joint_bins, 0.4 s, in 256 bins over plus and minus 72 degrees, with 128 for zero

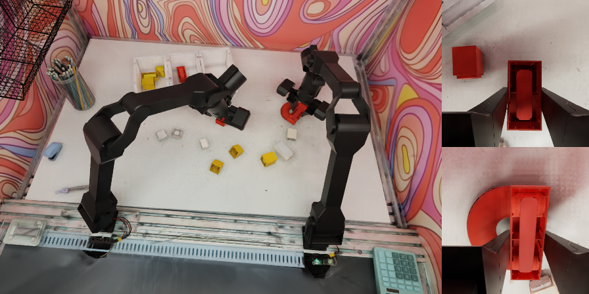R joints 3 129 104 -65 0 39, 432 -278 22, 1 0 -100, -58 -82 -1, 27. L joints -45 116 92 -43 -8 -20, 354 -13 75, 38 -17 -91, -40 -92 1, 27. Camera -159 -29 811, 47 2 -88, 8 -100 2

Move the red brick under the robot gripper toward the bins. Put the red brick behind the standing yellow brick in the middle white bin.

128 128 128 128 128 128 0 145 143 160 118 121 121 0
